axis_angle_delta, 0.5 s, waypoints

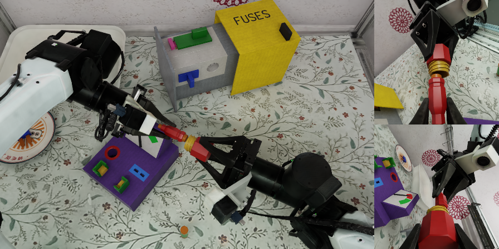R 235 -32 211, 45 89 -2, 29 -13 95, 38. L 278 43 219, -27 -86 -43, -76 47 -45, 21. Camera 15 5 708, 49 -1 -87, -1 -100 0

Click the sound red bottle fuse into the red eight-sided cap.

right position: 0.0 0.1 0.0; rotation: 0.49 -0.37 0.79 0.3; gripper: 0.0
left position: 0.0 -0.1 -0.6; rotation: 0.88 0.41 -0.24 0.8; gripper: 0.0
